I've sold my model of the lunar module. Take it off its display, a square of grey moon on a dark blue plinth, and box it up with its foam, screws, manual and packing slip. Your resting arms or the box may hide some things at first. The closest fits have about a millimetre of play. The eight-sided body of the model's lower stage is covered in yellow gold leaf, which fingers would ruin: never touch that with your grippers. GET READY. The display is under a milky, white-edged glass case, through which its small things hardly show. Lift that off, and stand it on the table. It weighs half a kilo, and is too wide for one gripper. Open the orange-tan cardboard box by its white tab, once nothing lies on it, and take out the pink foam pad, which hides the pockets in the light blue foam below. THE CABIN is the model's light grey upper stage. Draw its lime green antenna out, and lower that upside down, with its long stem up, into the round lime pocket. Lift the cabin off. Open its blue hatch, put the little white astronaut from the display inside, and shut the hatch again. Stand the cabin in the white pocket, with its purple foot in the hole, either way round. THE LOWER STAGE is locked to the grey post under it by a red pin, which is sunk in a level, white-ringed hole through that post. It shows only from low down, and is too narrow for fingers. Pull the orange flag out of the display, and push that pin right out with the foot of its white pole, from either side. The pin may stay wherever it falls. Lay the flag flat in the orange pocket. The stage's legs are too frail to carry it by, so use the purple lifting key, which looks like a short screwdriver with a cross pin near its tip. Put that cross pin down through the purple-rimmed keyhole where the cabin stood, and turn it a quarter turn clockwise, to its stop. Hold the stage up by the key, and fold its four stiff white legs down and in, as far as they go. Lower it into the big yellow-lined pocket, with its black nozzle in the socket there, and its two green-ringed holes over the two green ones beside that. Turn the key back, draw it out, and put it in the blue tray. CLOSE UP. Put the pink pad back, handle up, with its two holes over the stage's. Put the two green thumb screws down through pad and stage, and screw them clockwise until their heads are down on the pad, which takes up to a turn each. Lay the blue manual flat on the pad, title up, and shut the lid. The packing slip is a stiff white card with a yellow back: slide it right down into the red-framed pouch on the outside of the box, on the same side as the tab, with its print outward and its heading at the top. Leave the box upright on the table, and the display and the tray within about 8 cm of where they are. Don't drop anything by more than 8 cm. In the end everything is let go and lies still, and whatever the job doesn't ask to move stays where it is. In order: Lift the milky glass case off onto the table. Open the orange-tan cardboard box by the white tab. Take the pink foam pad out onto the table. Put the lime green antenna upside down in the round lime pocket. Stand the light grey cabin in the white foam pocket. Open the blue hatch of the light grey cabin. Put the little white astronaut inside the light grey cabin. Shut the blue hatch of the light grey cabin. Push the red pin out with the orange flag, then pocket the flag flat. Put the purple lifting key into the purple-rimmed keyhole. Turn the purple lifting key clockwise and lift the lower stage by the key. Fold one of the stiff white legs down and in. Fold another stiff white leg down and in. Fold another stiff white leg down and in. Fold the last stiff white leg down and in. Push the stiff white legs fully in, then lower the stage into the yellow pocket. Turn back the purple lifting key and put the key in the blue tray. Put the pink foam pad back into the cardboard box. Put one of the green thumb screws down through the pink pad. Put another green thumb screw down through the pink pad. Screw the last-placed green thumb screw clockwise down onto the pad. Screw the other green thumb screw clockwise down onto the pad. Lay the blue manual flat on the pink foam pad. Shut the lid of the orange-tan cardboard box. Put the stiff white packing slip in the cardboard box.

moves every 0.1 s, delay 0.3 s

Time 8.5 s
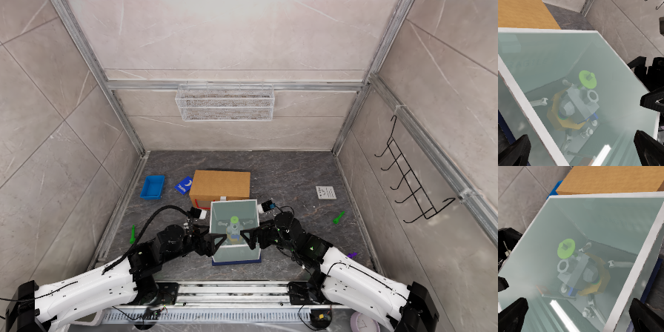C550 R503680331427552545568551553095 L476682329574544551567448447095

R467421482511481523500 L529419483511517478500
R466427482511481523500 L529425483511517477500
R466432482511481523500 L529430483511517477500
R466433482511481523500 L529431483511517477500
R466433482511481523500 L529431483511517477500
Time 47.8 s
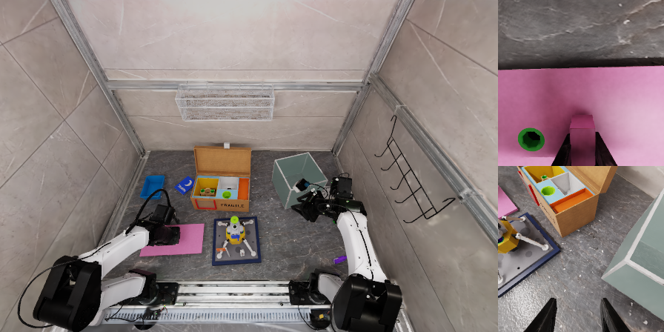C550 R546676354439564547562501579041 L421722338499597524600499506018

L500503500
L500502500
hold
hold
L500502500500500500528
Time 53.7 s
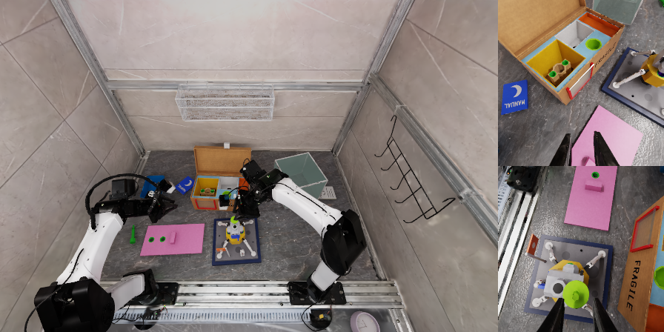C550 R489677341443582487478500598025 L432677353559566547563499422020

R498508498
R499507498
R499508497
R499508497
R500506498
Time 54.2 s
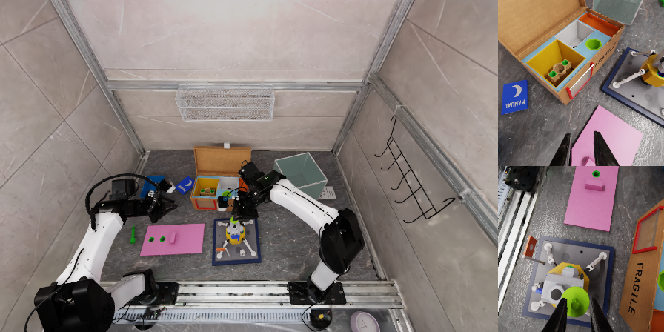C550 R488679341444582487478500598021 L432677353559566547563499422020

R500503499
hold
hold
hold
hold
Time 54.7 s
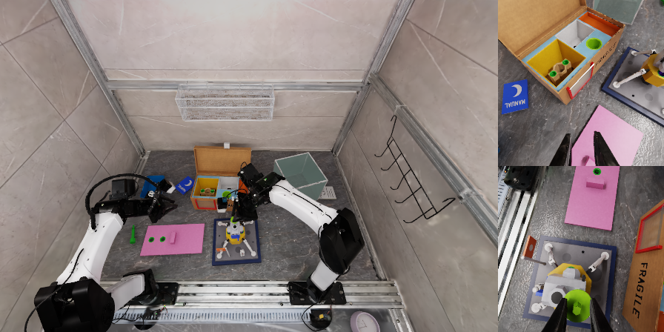C550 R487681340444582487479502598021 L432677354558566547563500422020

hold
R500499500500500500479
R500499500500500500479
R500499500500500500494
R500499500500500500495
R500499500500500500495
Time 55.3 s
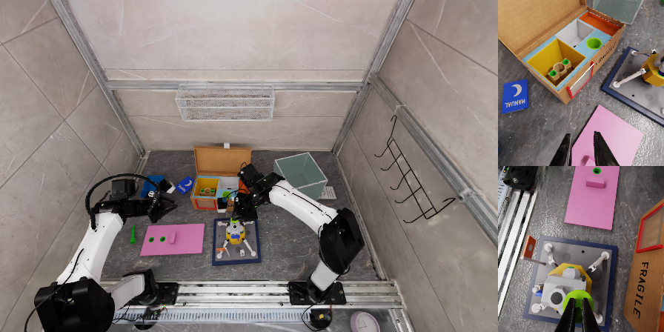C550 R487681340444582487479502598006 L432677353558566547563499422020

R500499500500500500495
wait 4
R500492500 L509493494508499501500
R500486500 L517487488515498503500
R500479500 L528480481525497502500
R500475500 L531479481530495500500
R498478500497503501495 L528478484533493496500
R497481501494505502495 L524475487535492492500
R492485502487512503495 L518472493534492489500
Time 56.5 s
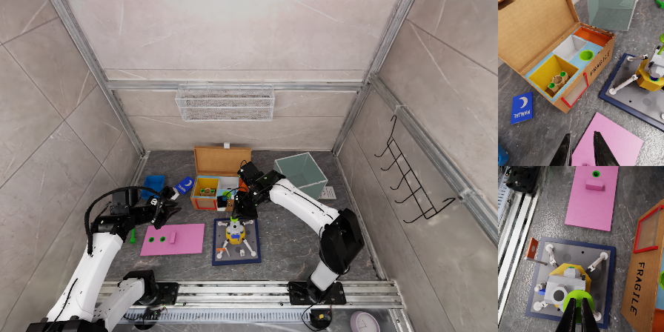C550 R487678340444582487479501598006 L439672347558558557561516422020

R488486503481517505495 L513472498532492487500
R483485504474522507495 L510473504527491487500
R480483505469524508495 L510474505524492487500
R479482507466526508495 L509475506520493487500
R479481507464527508495 L507477506518494487500
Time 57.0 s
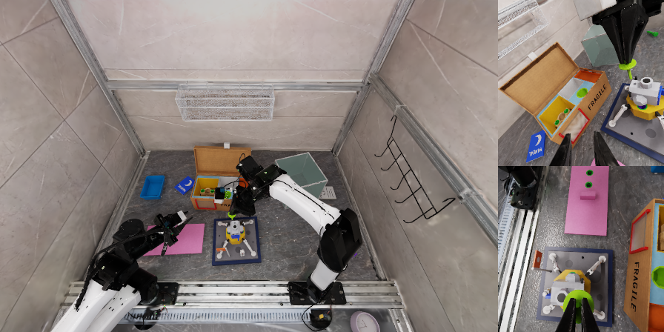C550 R485672341441580486491511599006 L452664336564525573560542432020

R479483506462526507495 L501481507513494490500
R479483506461525506495 L498485506509494492500
R479483507461523505495 L496489506506495495500
R480484507460523505495 L498495504504497496500
R481483507460521504495 L498499504503497498500
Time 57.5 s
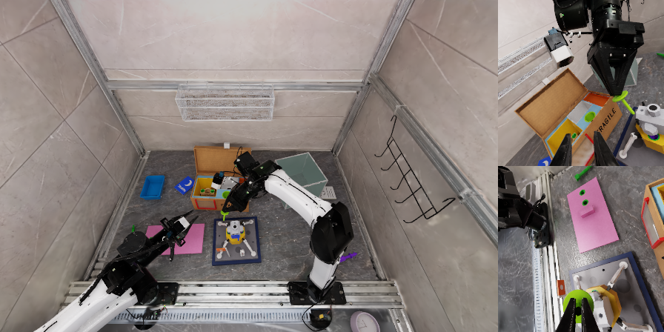C550 R478668343432570476521549585006 L457659335564504576566548442020

R482482508459520503495 L499501504502498498500
R482481509459519503495 L499502503
R483480509458518502495
R484480509458516501495
R485478510459514501495
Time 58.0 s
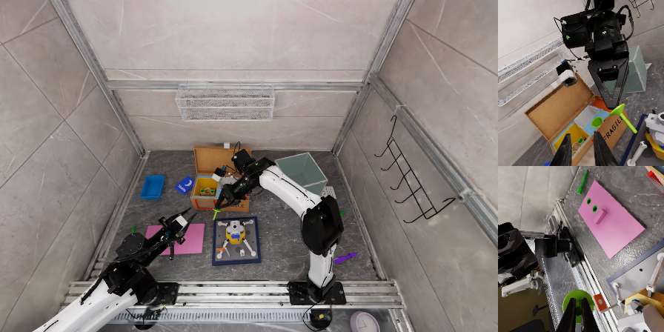C550 R471666346425556466541581543006 L456657336562499578569548446020

R487480510461512501495
R489481509463511500495 L500502500
R491482508468508500495 L500502500
R492483508472506501495 L501502500
R494484508477505502495 L501502499
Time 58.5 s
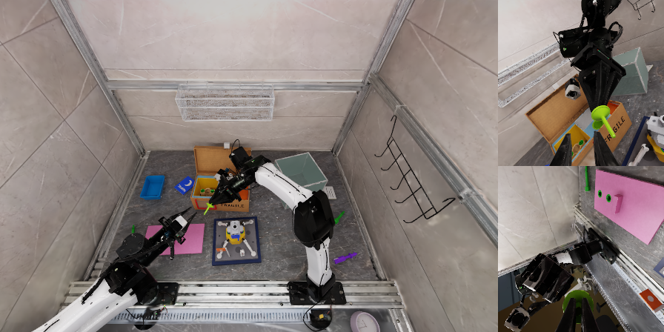C550 R466663349419541458549587490006 L457656337562497579570548447020

R496487507480504502495
R497488506487502502495
R498492505492501503495
R499493505496500503495
R500493504498500504495
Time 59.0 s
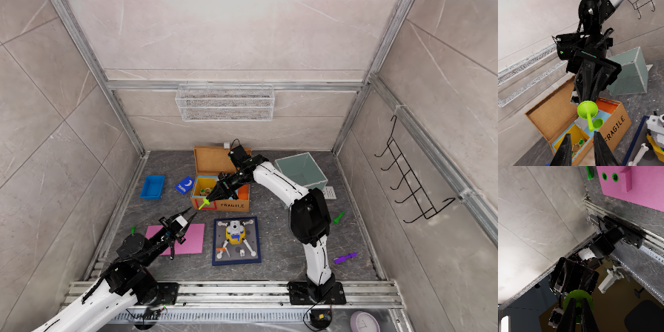C550 R464660351417531454550576460006 L457656337562497579570548447020

R500494504499499504495
R500494505500499504495
R500495504500500504495
R501497502
hold
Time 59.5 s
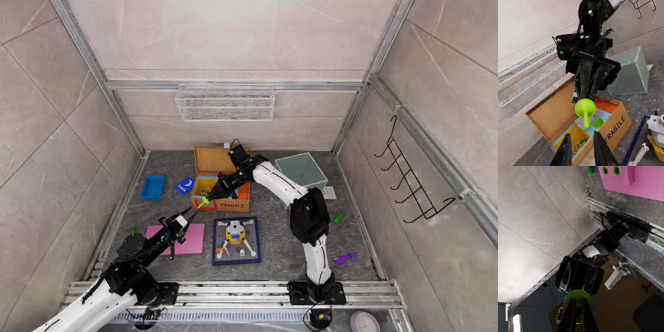C550 R463659351416528453550574455006 L456656337561497579570548447020

hold
hold
hold
hold
R501497499
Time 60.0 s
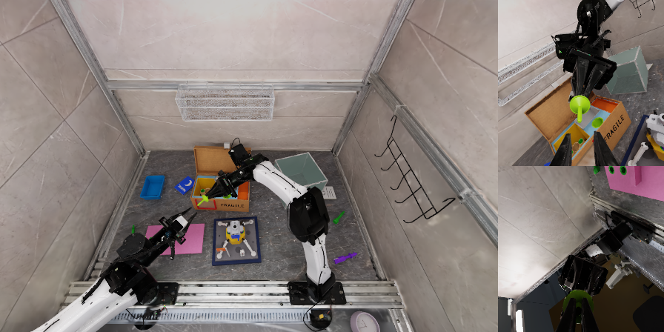C550 R463659352415525453547576455006 L457657337562498579570548447020

R501497499
R501496499
R501496499
R501496499
R500496499
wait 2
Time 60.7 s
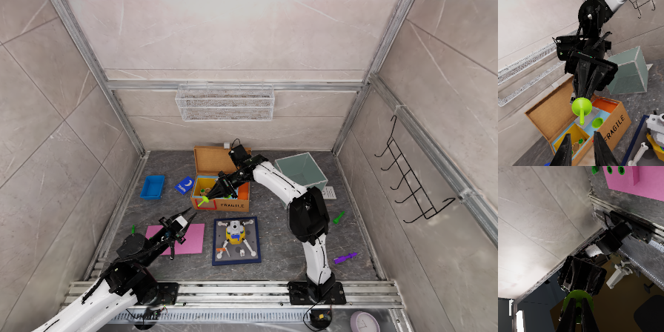C550 R463659352415525453548575454006 L457657337562498579570548447020

hold
hold
L503499505498499501500
L506499509497498502500
L507499510497498502500
L506491510
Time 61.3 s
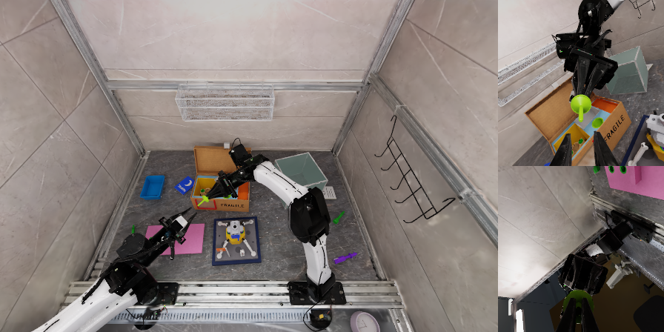C550 R463658352415525453547575455006 L457657337562498579570548447020

L504481509503498497500
L503476508504499495500
L504476508505499495500
L504477508505500495500
L505478508505500495500
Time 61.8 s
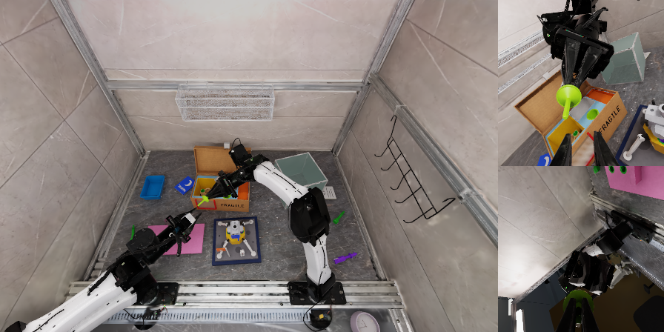C550 R463658352415525453547576455006 L459663340560508579567548444020

L503479506504500496500
L502477504505500495500
L501477502505500495500
L500479502504500496500
L500481502504500496500
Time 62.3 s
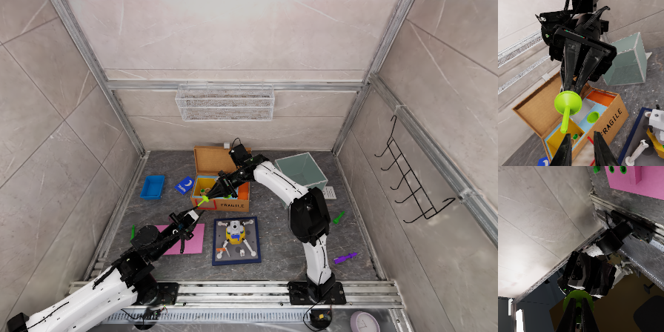C550 R463658352415525453547576455006 L461662342560507579568548444020

L500482502503500496500
L500485502503500497500
L500489501502500498500
L500494501
hold
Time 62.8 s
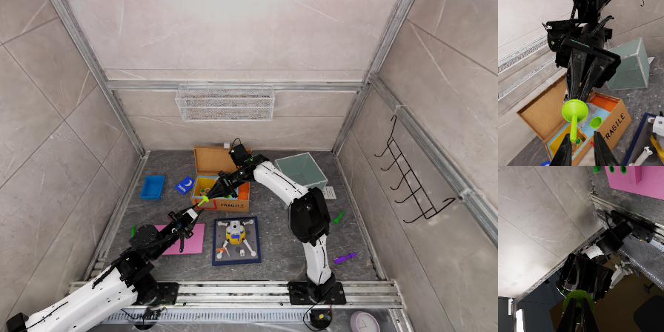C550 R463658352415525453547576455006 L461659342560504580569548445020

L500502500
L500502500
hold
L500502500
hold
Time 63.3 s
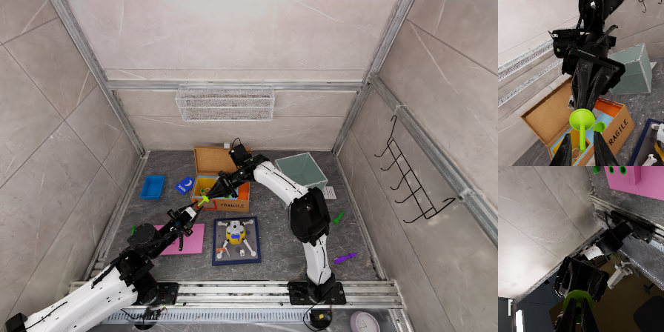C550 R463658352415525454547576455006 L461656343560501580570547446020

hold
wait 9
L500500500500500500480
L500500500500500500480
L500500500500500500495
hold
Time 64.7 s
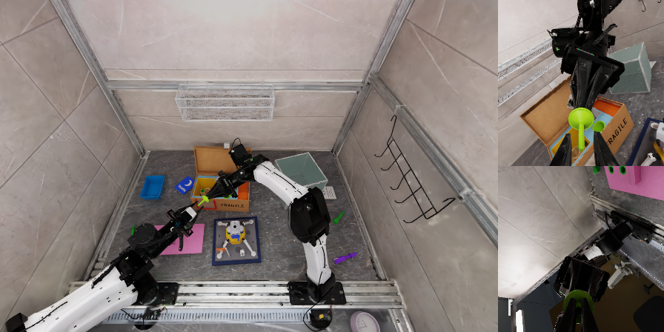C550 R463658352415525454547575455006 L461657343560502580570547446013

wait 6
R500500501501499500522
R500500501501499500522
R500501500500499500516
R501508499
R501509499497500498500
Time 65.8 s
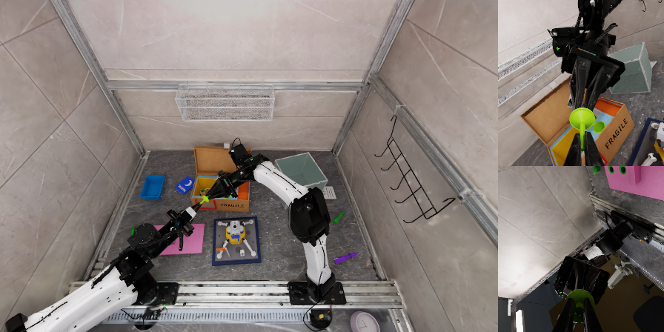C550 R463657352415525454547576456018 L461657343560502580570547446004

R501508499498500498500
R501506499
R501505499
R500505499
R500503499
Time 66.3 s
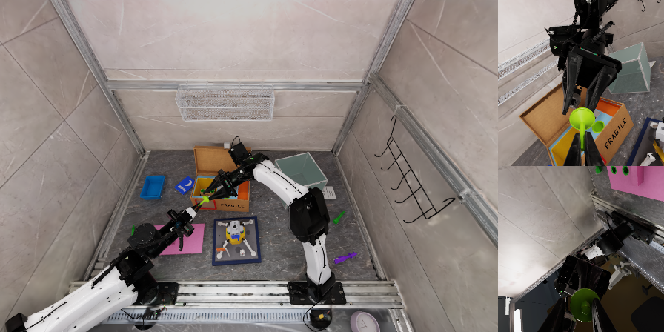C550 R463657352415526453547577456026 L461657343561502579569547446004

hold
hold
hold
R509497506
R519494511
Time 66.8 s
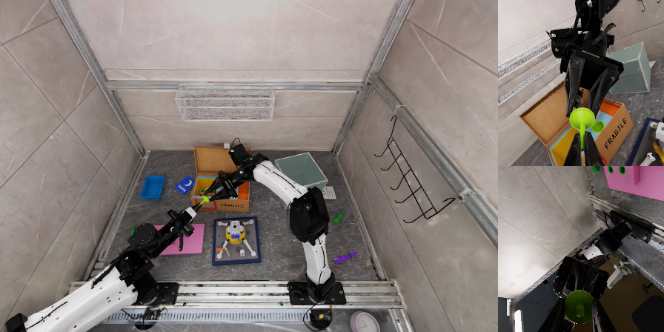C550 R463658352416526453548576455026 L461657343561502579569547446004

R526491515
R531488515502500501500
R532491505507499501500
R531495497513498500500
R536501492522498499500 L503504506493499502497
R542503490530498498500 L506507513486498505497
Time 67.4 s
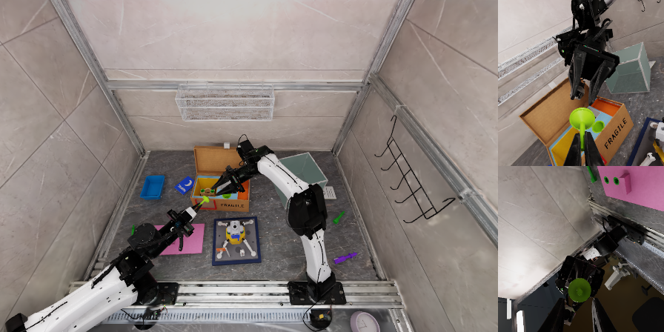C550 R471658359415528456548576456026 L461657343561502579569547446004

R550500490538497498500 L509512521477496509497
R552498492544496499500 L509517525470494511497
R552501495547494498500 L508525528465492514497
R551506497548493497500 L506531529461490516497
R551508500549493496500 L505535528459489517497
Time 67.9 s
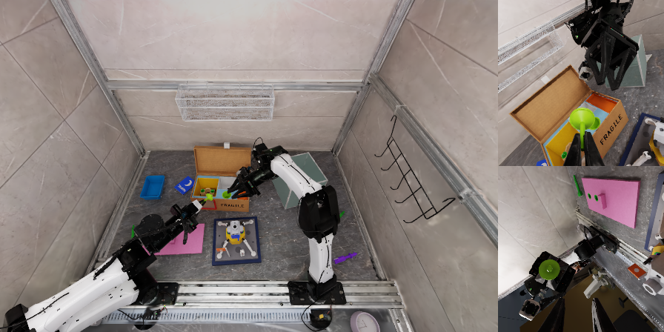C550 R486663357416541463551583475026 L465657347560516579567543440004

R551508501549492495500 L504538525458488517497
R551506503549492494500 L502538523458487517497
R550505504549492492500 L501540521458486517497
R550506504548492491500 L501542520458485517497
R550506504548492489500 L500542517458485517497
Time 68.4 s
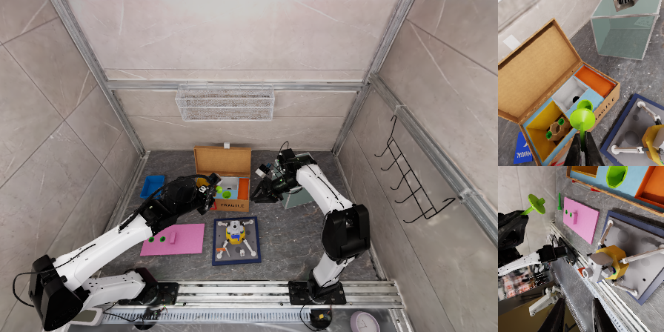C550 R507667354420558484555581520026 L472665363544560566568526431004

R549506505547492488500 L499538512462485515497
R548505506547492487500 L497535507465486513497
R543503506543493486500 L494531500470488511497
R538500507540493486500 L494527497473489510497
R530498507534494487500 L491527493477491509497
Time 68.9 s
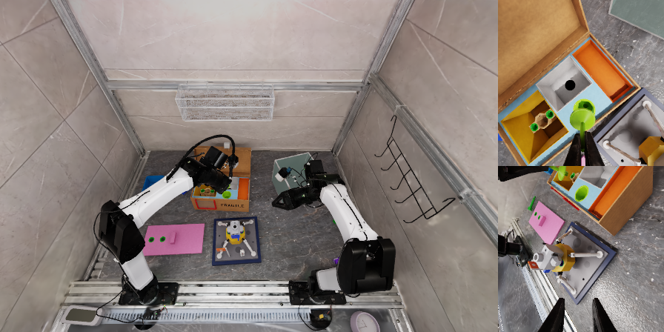C550 R528673353427567513560554559026 L479677379522590539577509437004

R526497507529495488500 L491526490481493507497
R521496505525496490500 L489529487485495506497
R519496505522497491500 L489529487489497504497
R512494504516497493500 L491522490492498503497
R506492504511498495500 L492517491493499503497
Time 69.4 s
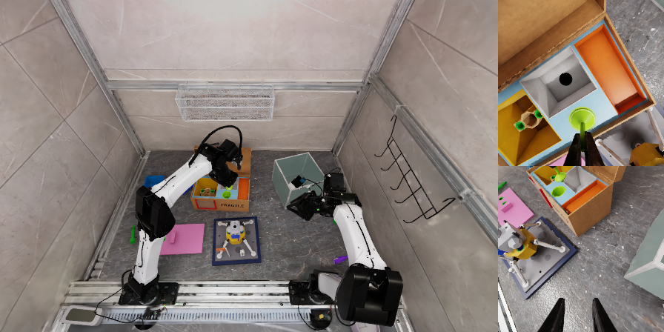C550 R542677353435567536562519576026 L480686383511597520583501445004

R502492503508498497500 L494508494495499502497
R501492502506499498500 L494507494496499502497
R501492502505500499500 L494507494496499502497
R501493502505500499500 L494507494496499502497
R501493501504500499500 L494507494496499502497
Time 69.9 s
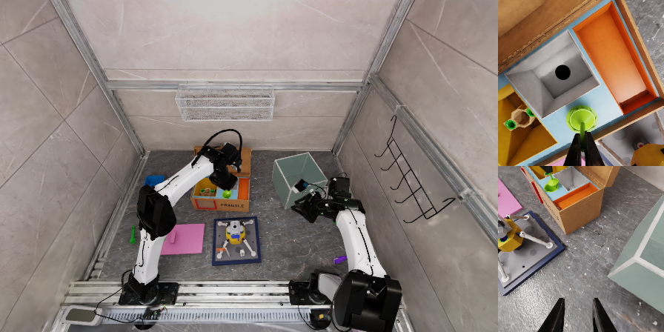C550 R545677353438566543561506579026 L479690382509598515584501446004

R501496501 L494507494496500502497
L496506495496500501497
L497504496
L499503498
L500502499
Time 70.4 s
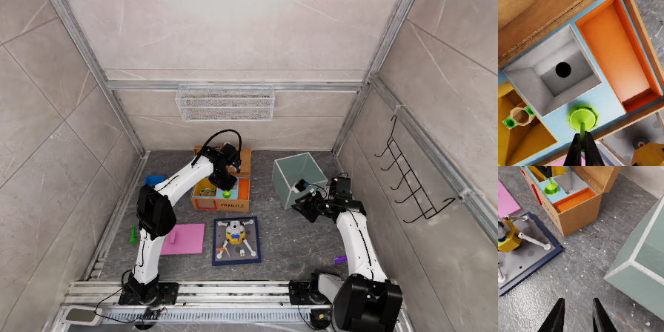C550 R546676354439565545560502580026 L478691381508599514585500447004

hold
hold
hold
hold
hold
